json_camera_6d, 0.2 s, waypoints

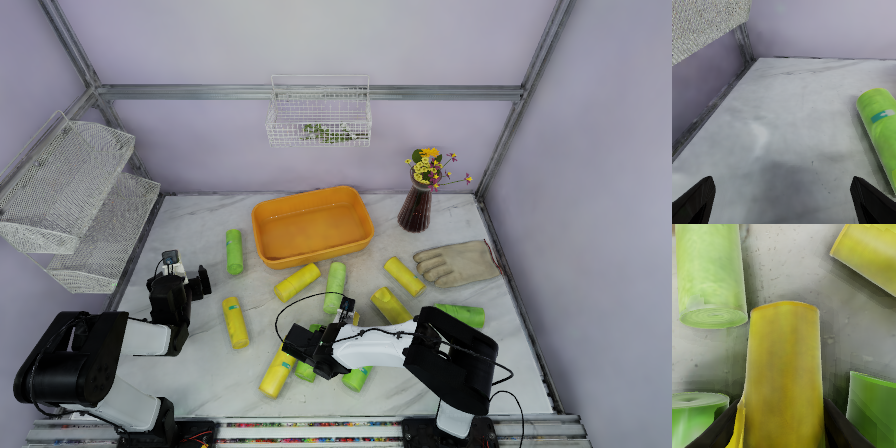R 17 291 868, 16 10 98, 96 22 -18, 54. L -410 130 922, -29 -46 84, 96 -15 25, 94. Camera 883, 0 -63 -77
{"right": {"position": [0.017, 0.291, 0.868], "rotation": [0.232, -0.971, 0.057, 0.959, 0.218, -0.180], "gripper": 0.054}, "left": {"position": [-0.410, 0.130, 0.922], "rotation": [-0.016, -0.877, -0.480, 0.956, -0.154, 0.250], "gripper": 0.094}}

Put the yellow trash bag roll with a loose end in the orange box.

{"right": {"position": [0.020, 0.293, 0.868], "rotation": [0.220, -0.973, 0.066, 0.961, 0.204, -0.188], "gripper": 0.054}, "left": {"position": [-0.410, 0.130, 0.922], "rotation": [-0.016, -0.877, -0.481, 0.956, -0.154, 0.250], "gripper": 0.094}}
